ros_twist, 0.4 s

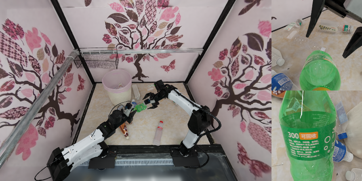R 313 -33 206, -1 69 -73, 82 42 38, 80. L 235 69 235, 69 -67 -28, -70 -72 1, 22. Camera -125 54 897, 64 0 -77, -1 -100 -1

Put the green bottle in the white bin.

right_twist: {linear: {x: -0.040, y: -0.050, z: 0.016}, angular: {x: -0.01, y: 0.00, z: -0.08}}
right_gripper: {position: 0.081}
left_twist: {linear: {x: 0.003, y: 0.050, z: 0.098}, angular: {x: 0.01, y: 0.03, z: 0.11}}
left_gripper: {position: 0.011}
